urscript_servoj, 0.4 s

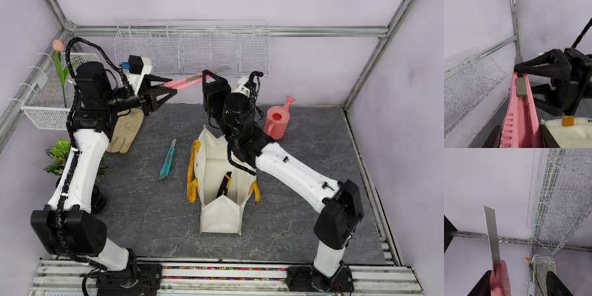R joints 45 105 98 14 18 86, 446 58 432, 90 42 11, 12 2 -99, 49. L joints 1 90 94 -11 66 13, 407 154 441, 42 -91 -6, -91 -41 -11, 34. Camera -106 6 921, 55 1 -83, 2 -100 0
servoj([0.7836, 1.8402, 1.7073, 0.2467, 0.3207, 1.4961]) # right
rq_move(118) # right
servoj([0.0100, 1.5738, 1.6391, -0.1928, 1.1480, 0.2342]) # left
rq_move(162) # left

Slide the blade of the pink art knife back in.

servoj([0.8145, 1.8610, 1.7321, 0.2438, 0.3500, 1.4918]) # right
rq_move(171) # right
servoj([0.0100, 1.5749, 1.6391, -0.2024, 1.1482, 0.2350]) # left
rq_move(255) # left
